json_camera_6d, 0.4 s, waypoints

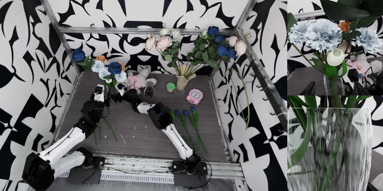R -223 -33 1114, -88 -39 28, 47 -73 49, 80. L -222 -32 868, 15 -80 58, 98 20 2, 49. Camera 997, 0 -57 -83
{"right": {"position": [-0.223, -0.033, 1.114], "rotation": [-0.012, -0.568, -0.823, 0.475, -0.728, 0.495], "gripper": 0.080}, "left": {"position": [-0.222, -0.032, 0.868], "rotation": [0.130, -0.564, -0.815, 0.980, 0.197, 0.019], "gripper": 0.049}}

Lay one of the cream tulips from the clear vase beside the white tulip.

{"right": {"position": [-0.223, -0.033, 1.114], "rotation": [-0.012, -0.568, -0.823, 0.476, -0.727, 0.495], "gripper": 0.073}, "left": {"position": [-0.218, -0.045, 0.876], "rotation": [0.131, -0.565, -0.815, 0.979, 0.202, 0.017], "gripper": 0.050}}
